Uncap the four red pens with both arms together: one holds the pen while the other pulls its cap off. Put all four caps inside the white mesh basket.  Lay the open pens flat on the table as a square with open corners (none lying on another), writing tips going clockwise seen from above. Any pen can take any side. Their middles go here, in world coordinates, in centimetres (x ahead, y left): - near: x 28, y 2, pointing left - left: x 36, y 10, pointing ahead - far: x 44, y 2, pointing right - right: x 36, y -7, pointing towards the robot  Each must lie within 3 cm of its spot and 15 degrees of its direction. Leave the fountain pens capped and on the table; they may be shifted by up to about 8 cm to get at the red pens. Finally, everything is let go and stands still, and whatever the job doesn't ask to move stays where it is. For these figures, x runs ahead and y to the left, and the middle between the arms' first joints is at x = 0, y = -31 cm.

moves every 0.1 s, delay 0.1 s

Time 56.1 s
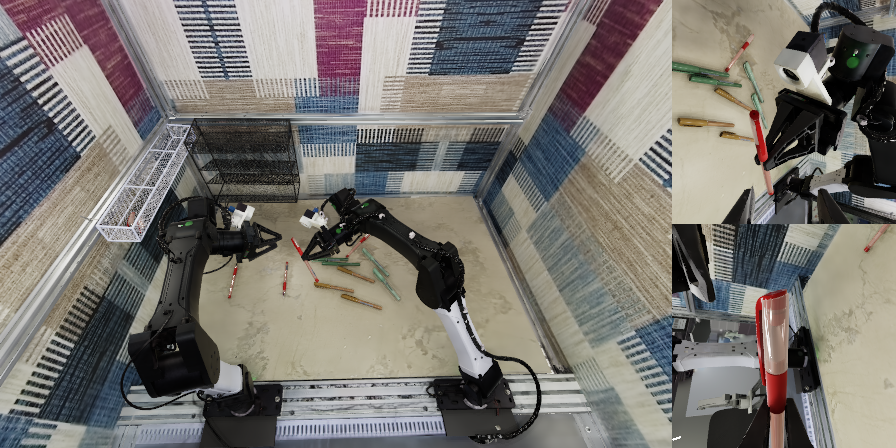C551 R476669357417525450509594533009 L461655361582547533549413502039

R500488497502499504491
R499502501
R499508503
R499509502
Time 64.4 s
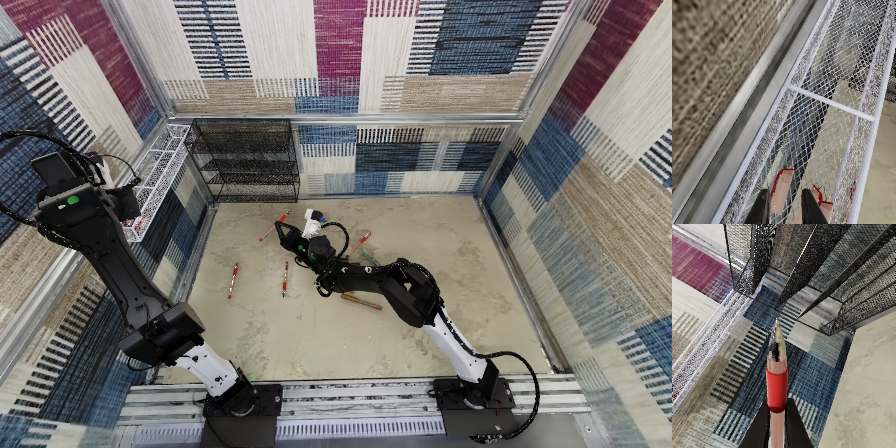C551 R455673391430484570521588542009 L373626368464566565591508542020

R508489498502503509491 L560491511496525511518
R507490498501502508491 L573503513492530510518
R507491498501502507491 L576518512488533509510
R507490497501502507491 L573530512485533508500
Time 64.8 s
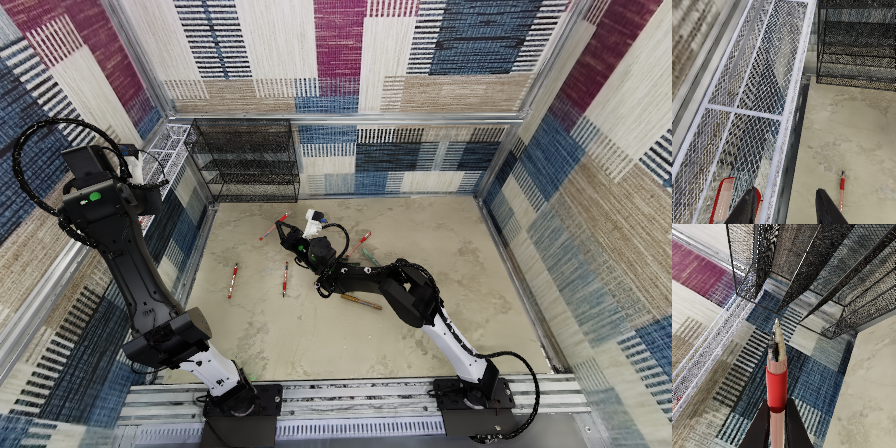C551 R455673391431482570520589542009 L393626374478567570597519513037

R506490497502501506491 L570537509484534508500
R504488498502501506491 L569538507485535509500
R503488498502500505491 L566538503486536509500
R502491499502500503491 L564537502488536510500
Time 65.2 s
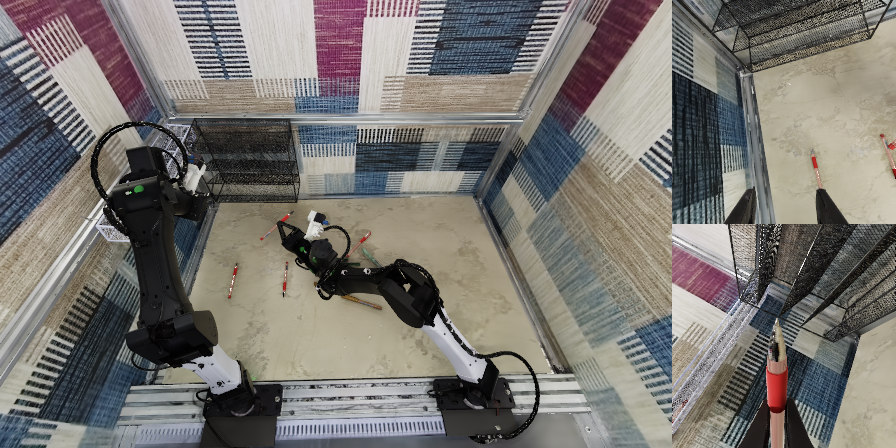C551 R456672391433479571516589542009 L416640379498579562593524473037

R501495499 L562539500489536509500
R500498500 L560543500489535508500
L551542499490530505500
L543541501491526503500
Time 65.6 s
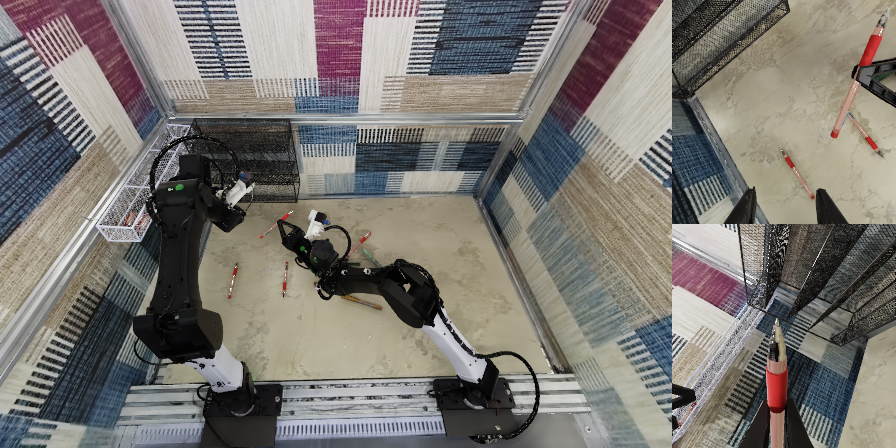C551 R457670391433477571515589543009 L435653378511586549575526439037

L531535501493518501500
L523530500493513500500
L515518499496508499500
L510509500498505498500
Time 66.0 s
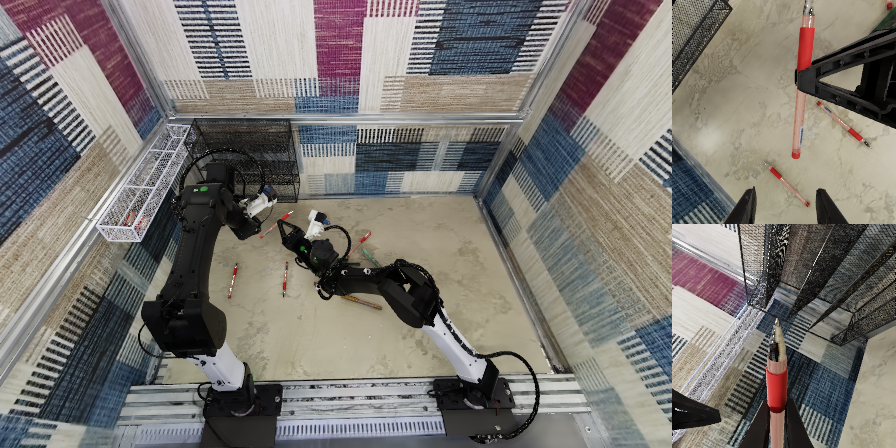C551 R457670391433477571515589543009 L442662378515590541564523427037

L508506499499503497500
L507506498498502497500
L507506498498502497500
L507505498498502497500
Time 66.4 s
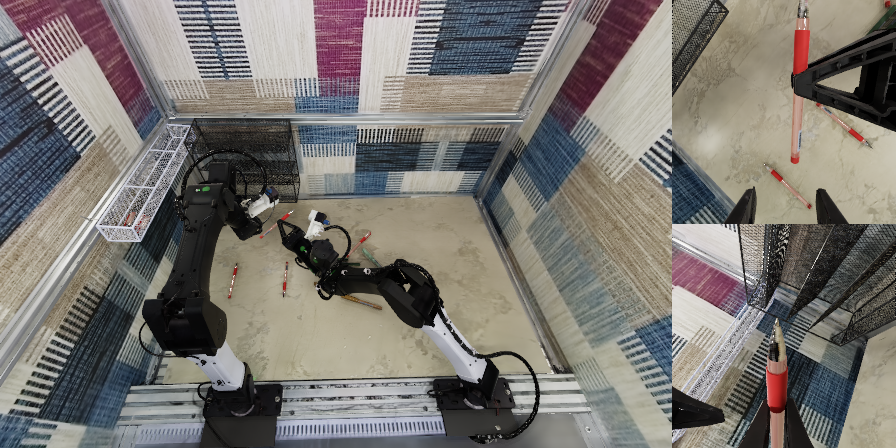C551 R457670391433477571515589543009 L442662379515590541563523426037

L506505498498502498500
L505504498
L503503499
L501502499
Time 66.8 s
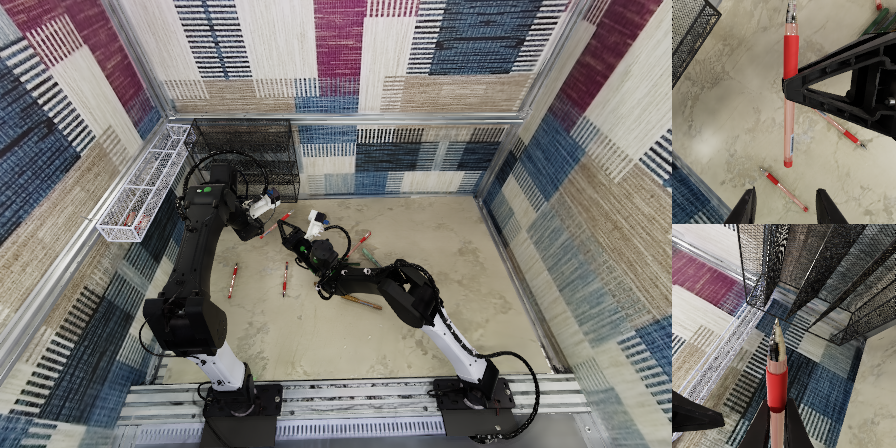C551 R456671391433477571515589543009 L444664378517590540562521425037

hold
R500498500
R500498500
R500498500 L501510512504500500500
R500498500 L502519525508500499500
R500498500 L504534523505501499500
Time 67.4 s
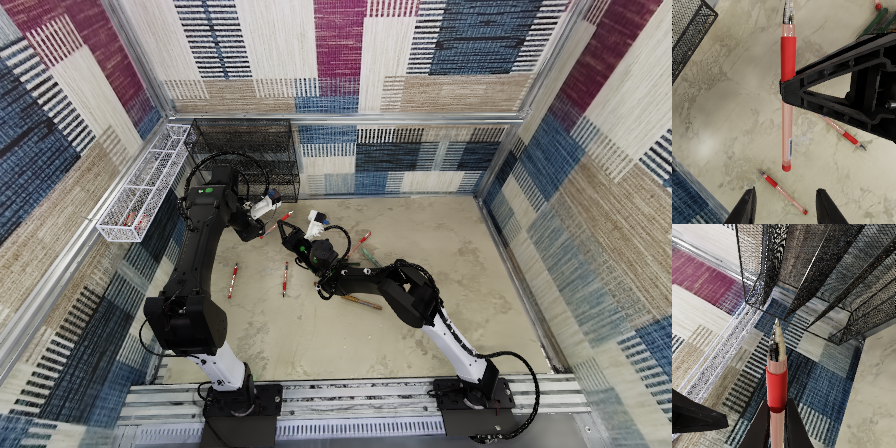C551 R456671391433478571516589543009 L444668380518590539562521424037

R500498500 L505538518502500500500
R500498500 L506532512500501500500
R500498500 L505525508499500500500
R500498500 L502511507
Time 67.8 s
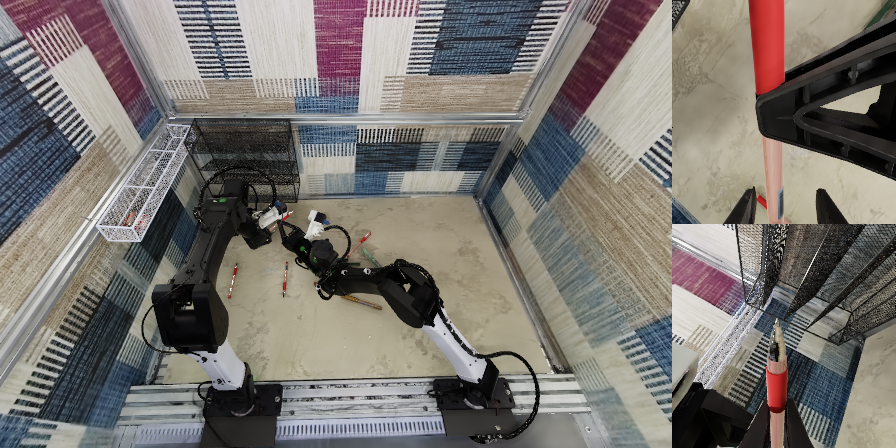C551 R456671391433478571516589543009 L446681382519591536561518423037

R500498500 L500502505
R500498500 L499498504503499500462
R500498500 L499497503502499500462
R500498500 L499497502501499500484
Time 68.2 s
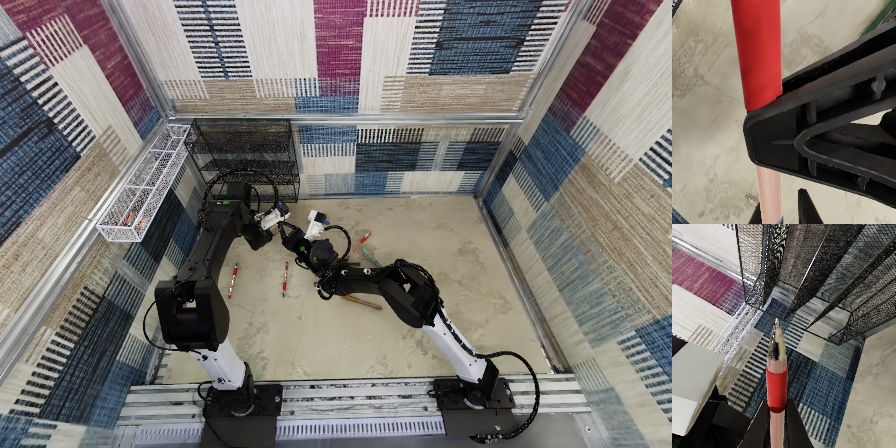C551 R456671391433478571516589543009 L446682384518591538562520424007

R500498500 L502498499500500500494
L502498499500500500494
R500498500 L501498499500500500494
L501498499
L501498499
R500498500500500500521 L500493498501500500494
R500498500500500500521 L498487498503499499494
R505517495495500495517 L498487498
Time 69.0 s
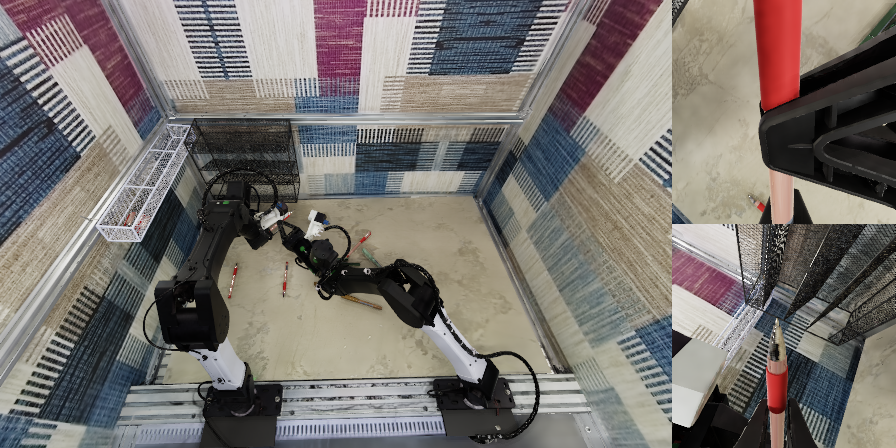C551 R456671391433478571516589543028 L446682383519591537561519423007

R511535490490501490500 L496487500503499500494
R514561499480503479513 L487491495499507505494
R515577510472504471513 L477495491495515510494
R518588526466508466507 L457497502494521514494
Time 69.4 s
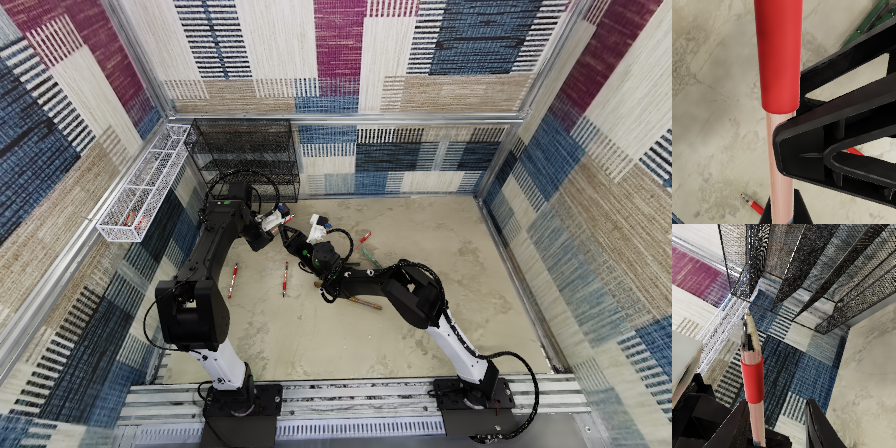C551 R458676388431490572523591535041 L446682381519592533556517419007

R523601535462510461500 L441503509491525516494
R540609540459514458500 L427511515490526517494
R558617542458518456500 L418518516490525518494
R575622536457520454500 L423532513490524519493
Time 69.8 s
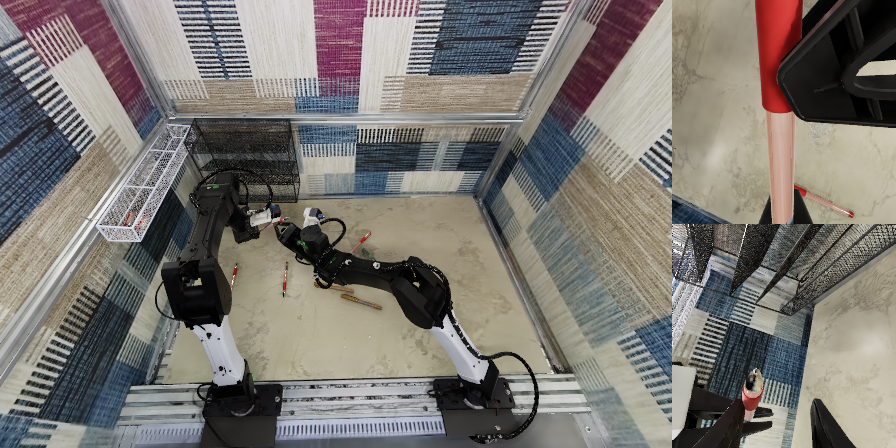C551 R458682395434524572545588512042 L429686389514596523533517407007

R582617524457520455500 L437544509488525518494
R580592501459517460500 L468559506488524515494
R577567487462515464500 L490566506489521511494
R578549475464514466500 L499563498490515507494
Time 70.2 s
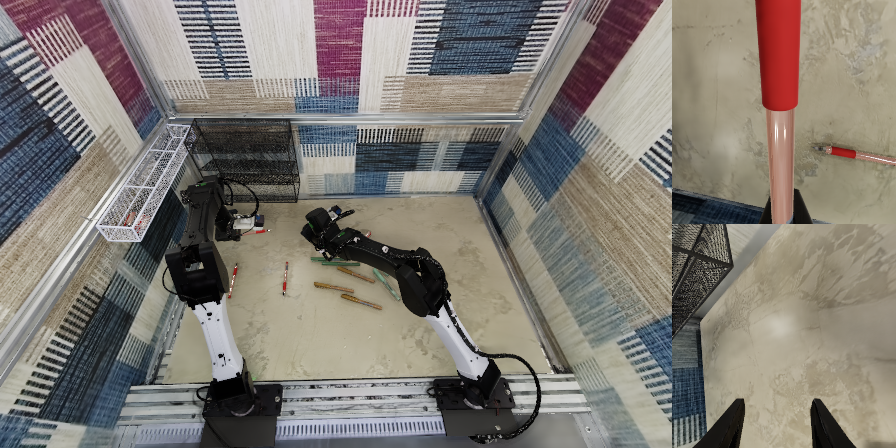C551 R480703405464568564571565472042 L416702393505599510510510401007

R584543471464515467500 L502559492491509505494
R585540471467515469500 L496548491493504504494
R586536475470516471500 L491538492495501503494
R571535482477514477500 L490529493496500503494
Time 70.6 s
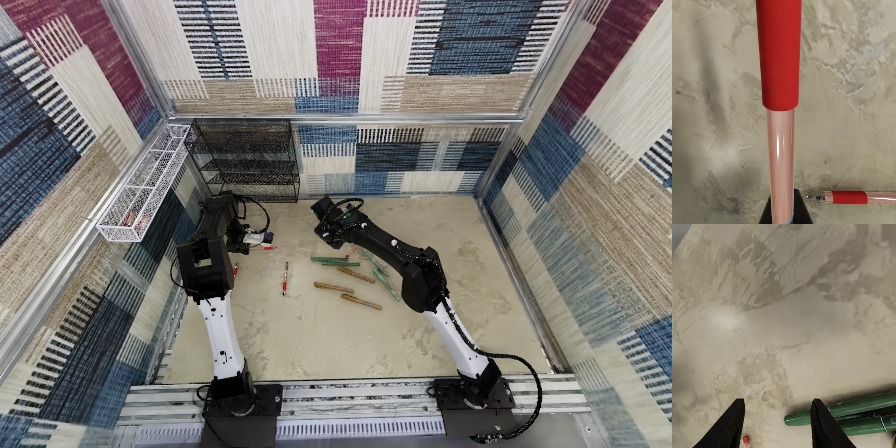C551 R498703400486587547578539451042 L420717391505600503501503400007

R554533488484512483500 L491525490495500503494
R541539486486508486500 L491519490495500502494
R533543484487506487500 L491515491495499502494
R527540484489504488500 L491511492496499502494
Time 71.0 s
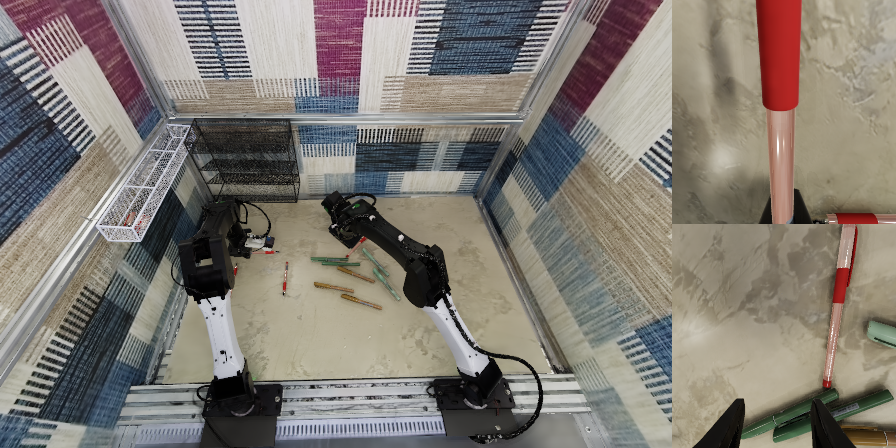C551 R508706398496592539577527442042 L419720390505600502501502400007

R522532487491503490500 L492510492496499502494
R518524492494503492500 L492510491495499502494
R516520494495503493500 L492510491495499502494
R516519494495503493500 L493509492496499502494
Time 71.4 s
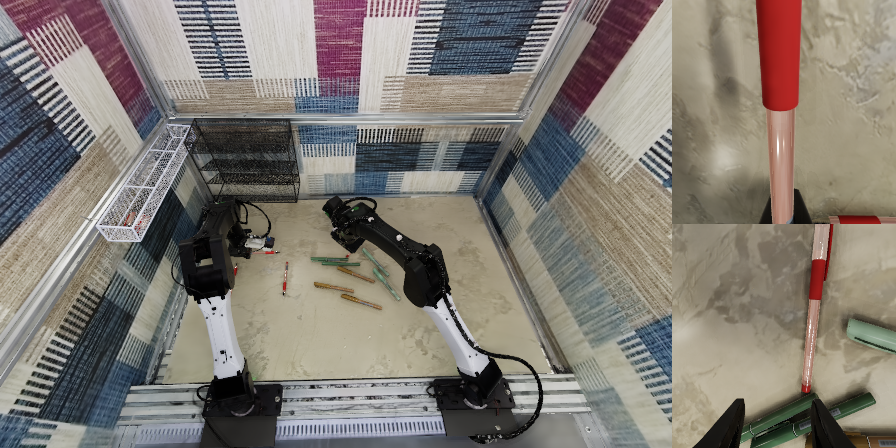C551 R510709397499594535577523441042 L419721390504600502501502400007

R516519494495503493500 L495506494497500502494
R515518495496503493500 L496502496
R512515496497502494500 L496500499
R507512497497501496500 L497500499
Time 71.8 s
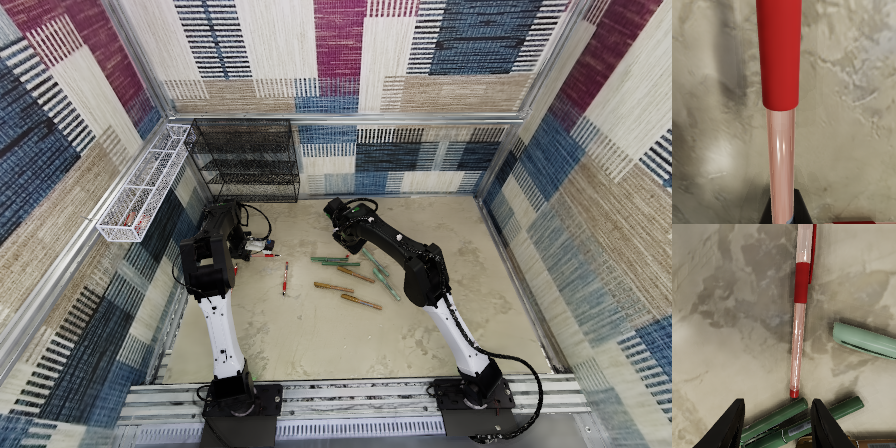C551 R513712396504594533577519439042 L418723389502600499500499400007

R503509498498501498500 L498500499
R501505499
hold
R499496501
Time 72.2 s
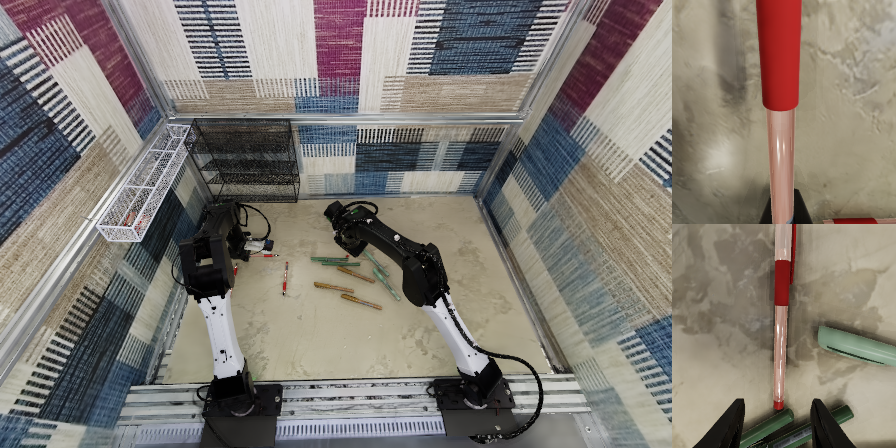C551 R514715395506595531577515438042 L418723389502600499501499400007

R498496501
R498497501
R498497501
R499497501
R499497501
R499497501
R499497501
R499497501
R498503505502501501482
R498509508502503502482
R498515509502503502490
